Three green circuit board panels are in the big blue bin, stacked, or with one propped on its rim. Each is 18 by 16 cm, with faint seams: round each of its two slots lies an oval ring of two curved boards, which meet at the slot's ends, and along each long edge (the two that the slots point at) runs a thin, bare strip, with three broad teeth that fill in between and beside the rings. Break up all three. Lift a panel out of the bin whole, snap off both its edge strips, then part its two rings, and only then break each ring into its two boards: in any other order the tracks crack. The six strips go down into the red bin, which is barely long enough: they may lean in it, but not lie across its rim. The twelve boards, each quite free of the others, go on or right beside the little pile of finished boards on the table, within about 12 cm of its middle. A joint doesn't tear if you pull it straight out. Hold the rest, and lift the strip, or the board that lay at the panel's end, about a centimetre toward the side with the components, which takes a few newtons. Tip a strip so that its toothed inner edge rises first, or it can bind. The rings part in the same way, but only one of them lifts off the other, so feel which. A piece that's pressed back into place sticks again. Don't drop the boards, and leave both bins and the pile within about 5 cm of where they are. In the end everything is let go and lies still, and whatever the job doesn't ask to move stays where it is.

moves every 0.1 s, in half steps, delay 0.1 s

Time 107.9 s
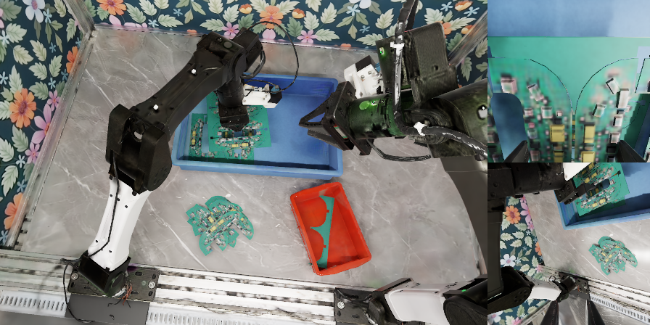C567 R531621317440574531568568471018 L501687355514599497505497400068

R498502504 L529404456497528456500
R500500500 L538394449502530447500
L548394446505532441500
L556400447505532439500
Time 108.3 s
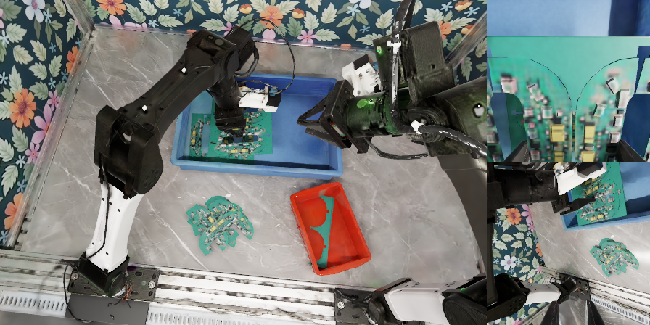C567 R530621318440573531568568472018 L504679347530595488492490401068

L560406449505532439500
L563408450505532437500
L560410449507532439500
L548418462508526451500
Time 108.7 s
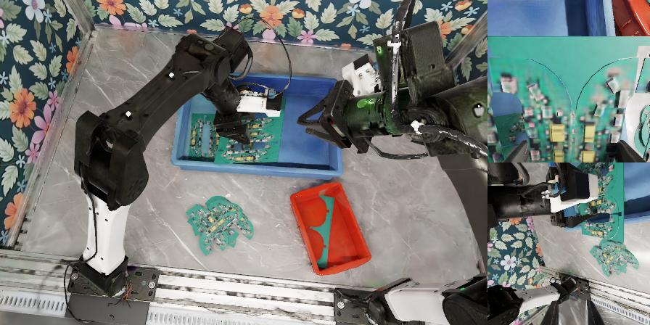C567 R530621318440573531568568472018 L510672339550584480478490403068

L545418469511522454500
L543420469509522457500
L538426465507520461500
L534428468508518463500
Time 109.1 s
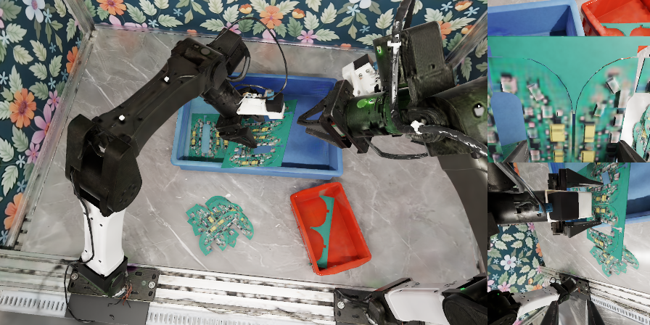C567 R530621318440573531568568472018 L514668335560576475469492405068

L527434475510514469500
L524434479511514471500
L522434481511512473500
L522436481509512473500
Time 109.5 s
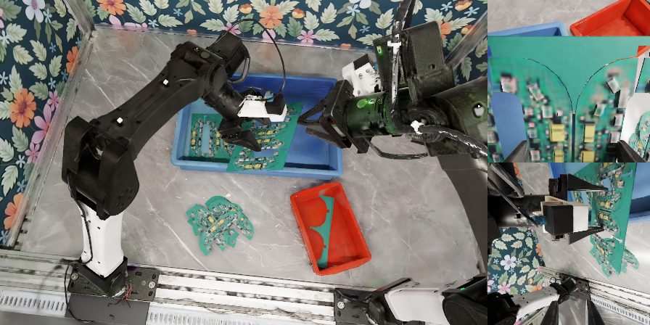C567 R530621318440573531568568472018 L516665332565571472465494406068

L522436479509512475500
L520436478509512475500
L518438480509512477500
L514442482510510479500
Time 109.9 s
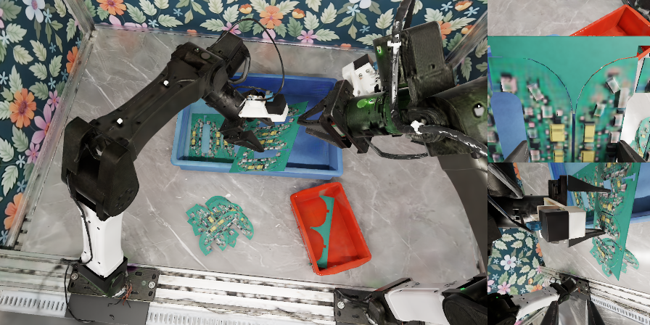C567 R530621318440573531568568472018 L518664331568567469462496408068

L512446486510508481500
L511448489510506483500
L509450489510506485500
L509450489510506485500
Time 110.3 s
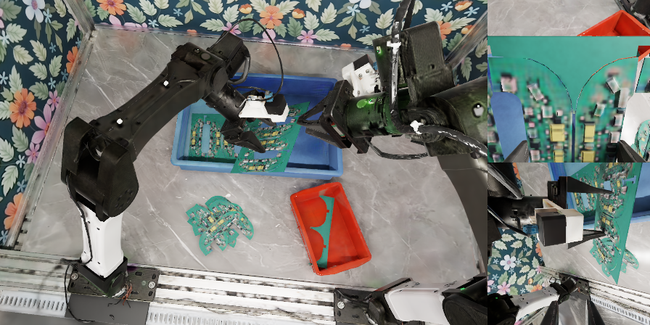C567 R530622318440573531568568471018 L519663330569565468461497408068

L507454491511504487500
L505470495507504491500
L504490500
L502504504
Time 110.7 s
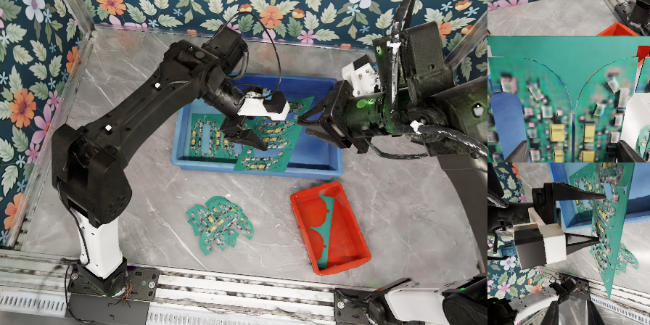C567 R530622318440573531568568471018 L519656329572562470459504409068

L500506504
L500506504
L500506504
L500506504
L500508504
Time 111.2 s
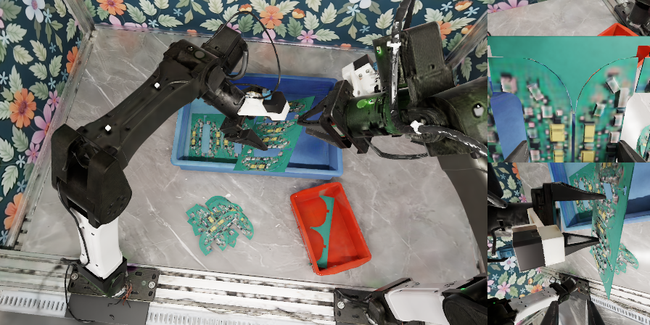C567 R530622318440573531568568471018 L520656329573562470459504409068

L500508502
L500510502
L500508502
L500504502
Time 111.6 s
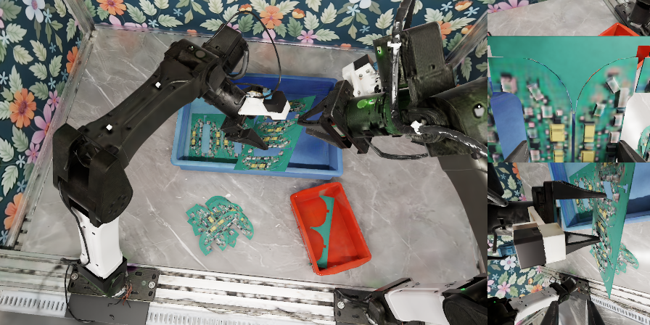C567 R530622318440573531568568471018 L520656329572562470459504409068

hold
hold
hold
hold
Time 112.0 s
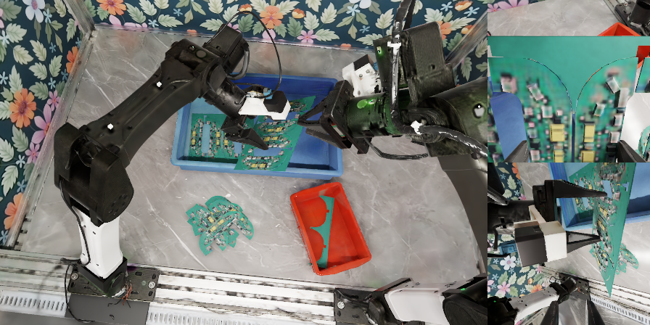C567 R530622318440573531568568471018 L520656329572562470459504409068

R509522509502500500514
R518546518504500500514
R524566529506500499508
R523564544512500501500
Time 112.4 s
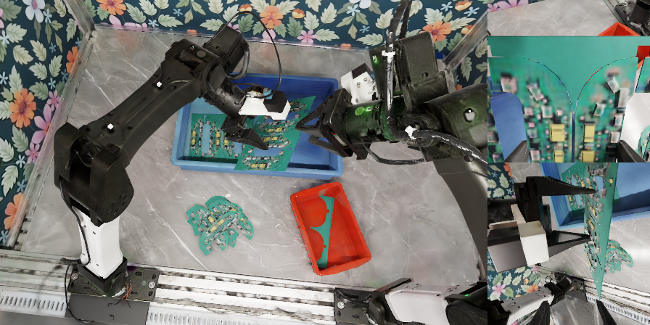C567 R533630317442576528569565468031 L520656329572562470459504409068

R516546546514498502500
R495536547517496504500
R481526545517496506500
R478518537515496506500
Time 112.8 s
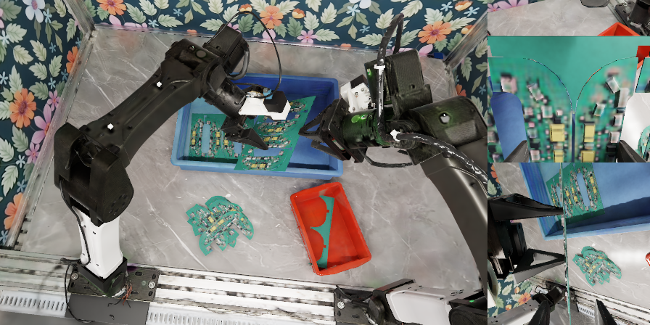C567 R535640321443576530570564469032 L520656329572562470459504409068

R476514535513498507500
R471512532511498505500
R475510527508498503500
R485506524504500504490
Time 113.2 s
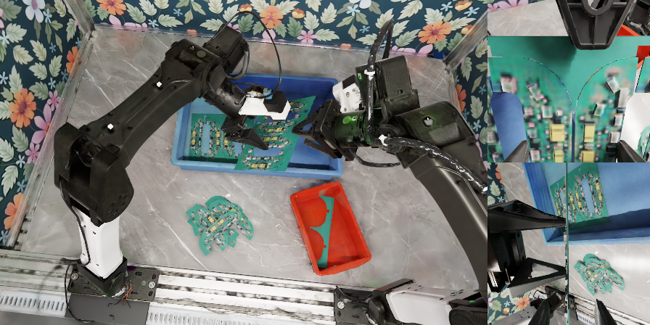C567 R532642324441574532569567473032 L520656329572562470459504409068

R493506523502502502490
R494508519500502502494
R496508517
R496508517
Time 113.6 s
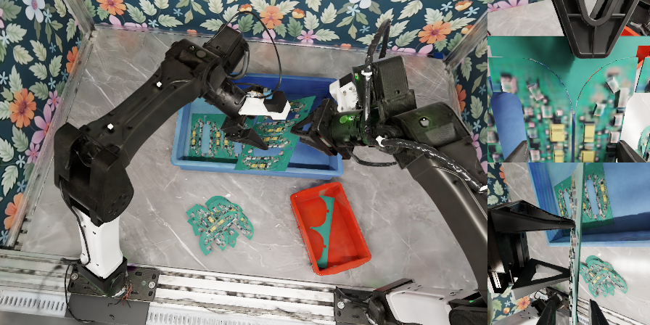C567 R531642325441573533569568474022 L520657329572562470459504409068

R496508515
R497506508
R500500504
hold
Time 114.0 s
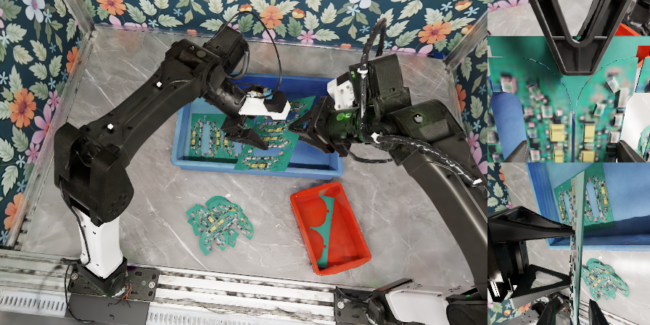C567 R531643326440573533569568473022 L520657329572562470459504409068

hold
R500500498500500500478
R500500498500500500478
R500498498500500500492
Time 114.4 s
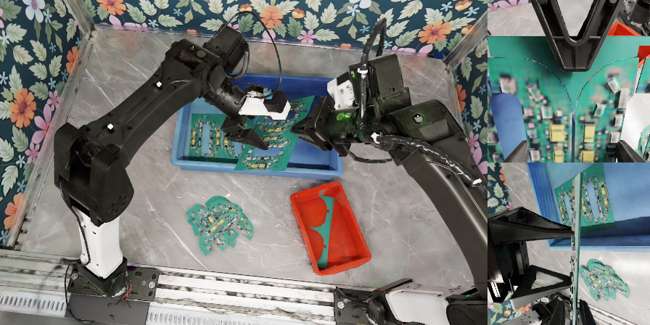C567 R531644326441574533569567473002 L520657329572562470459504409068

hold
R500496500
hold
R496494500502500502499
R492490501502500504499
R488486503505500507499
R485480506505498511499
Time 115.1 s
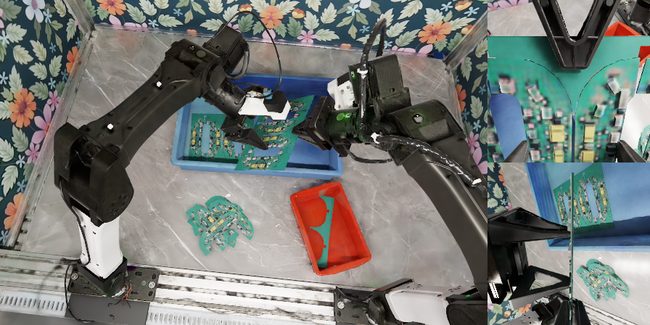C567 R531644326441574533568567472002 L520657329572562470459504409068

R483476506508498513499
R481468506510496515499
R481466506512496517499
R480462504512496517499
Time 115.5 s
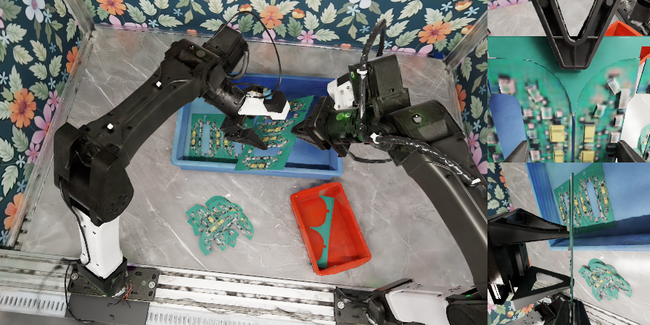C567 R530644327440573533567568471002 L519657330572563470459503409068

R482462504512496517499
R484464504512494515499
R488468501511496511499
R494478499509498505499
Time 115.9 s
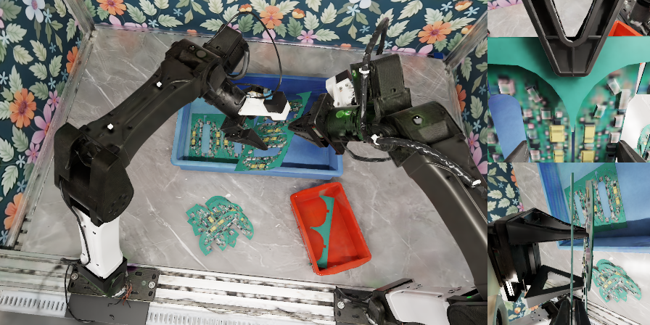C567 R528641328435568534563573474002 L520657329572563470458503409068

R498484496506498503499
R500486496
R500490496
R500494498
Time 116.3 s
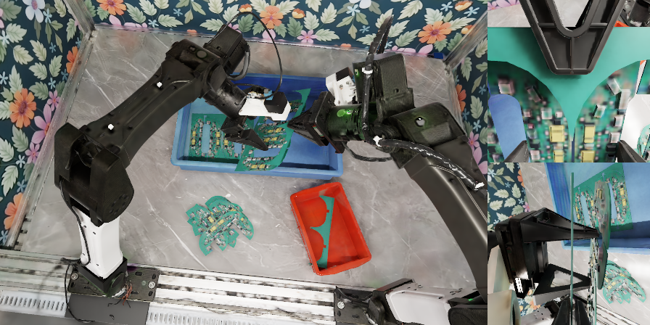C567 R528639327434566536562575476002 L520657329572563470458503409068

hold
hold
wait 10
R517486490 L498502500505498511500
R532470482 L498502500511498521500
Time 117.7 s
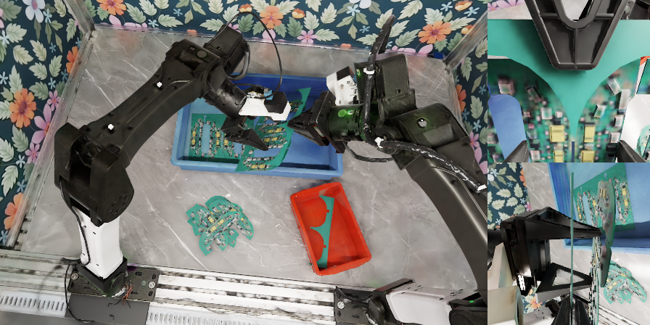C567 R528639327434566536562575477002 L520657329572562469458503409068

R549450470 L496502502485476530500
R562430464 L496508500458452537500
R556430459 L492520501444442537500
R552464446495494495499 L490524501425424543500
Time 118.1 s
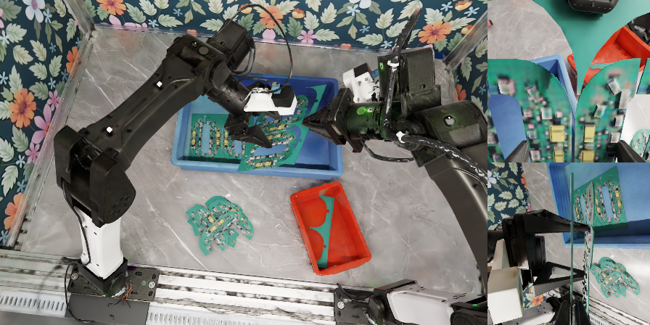C567 R537631325435565538562575477002 L521654329569567472472489405068

R551498434488492487499 L492520503413410545500
R544538432484492480499 L494516503413410545500
R534560434483492478499 L494516503418416542500
R529578436483492474499 L494514503424422539500
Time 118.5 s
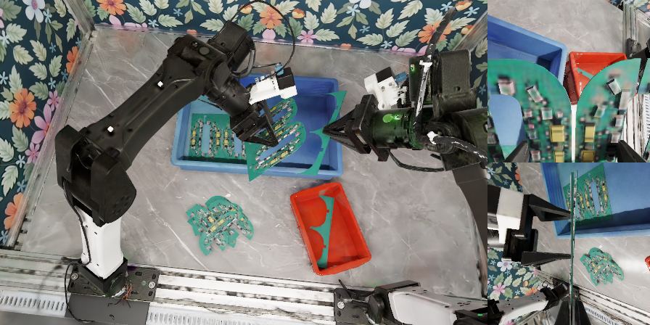C567 R543632317437571533567570477002 L521655329568567472515449415068

R525568453485496478499 L494514503445440531500
R525568459487498475499 L495514505447442530500
R525570459489498473499 L495514505445442531500
R526580451487496471499 L495512505439436533500
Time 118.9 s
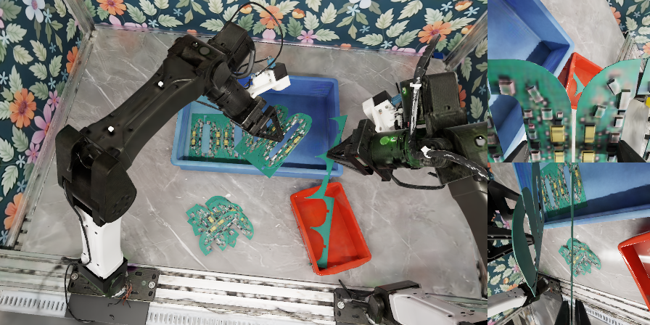C567 R546643310445579527574561473002 L521655329568567471544431442068

R522562461489496475499 L495512505451448528500
R524564461489496475499 L496512504451446528500
R525570459489496473499 L497512506447442530500
R528582450486496469499 L497512506441436531500
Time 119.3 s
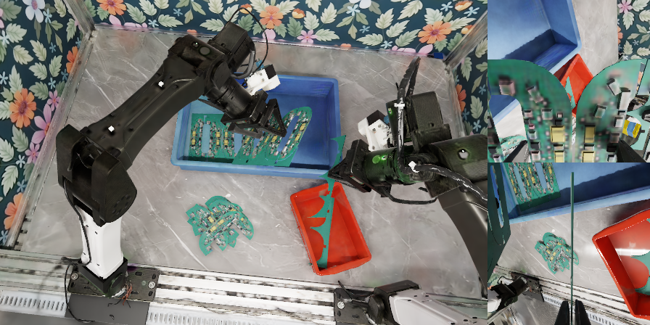C567 R549653304453586520581551472002 L521655329568567471563426476068

R524562465491498475499 L497510506453448528500
R526562467491498475499 L496510504451446528500
R527564469493498475499 L497510506449444528500
R528570462491496473499 L496512504447442528500
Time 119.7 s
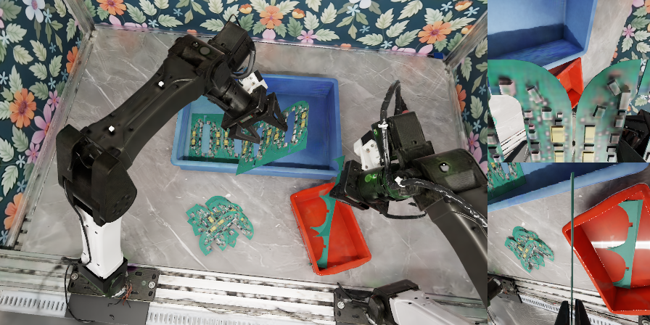C567 R552663297462592514587540472002 L521655330568567471573433513068

R524560467491498475499 L496512504453448528500
R523548475493498479499 L496512504453448528500
R520540480496500480499 L496512504457452525500
R518536482496500482499 L496512504461454525500
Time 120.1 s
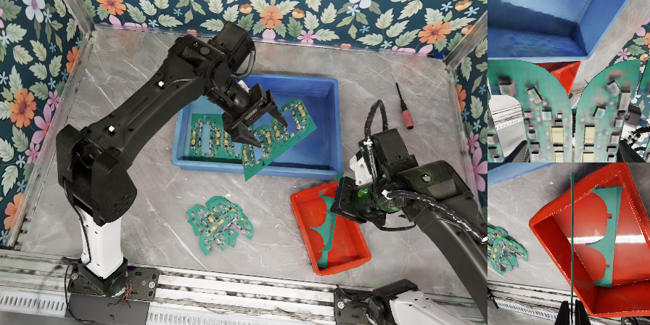C567 R554672293470595508591531472002 L521655330568568471572448546068

R516530484496500484499 L496512504466460522500
R516524486497502488499 L496512504472466519500
R514522486497502488499 L496512504476472519500
R514520486497502488499 L495512505480474516500
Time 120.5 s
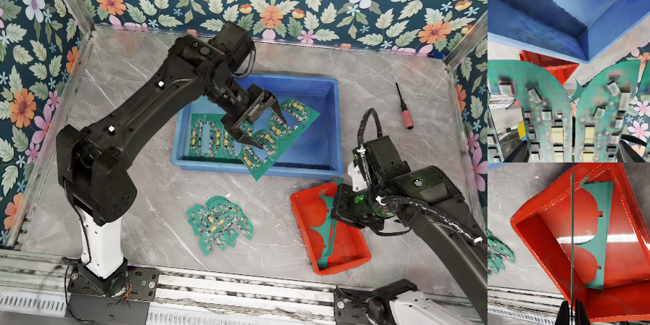C567 R555675291474596507593527473002 L521655330568567471565462565068

R511514489497502490499 L495512505455452525500
R511510491497504492499 L495512505432426536500
R509506493497504492499 L491516505448436540500
R509506491497504494499 L487522508473454543500
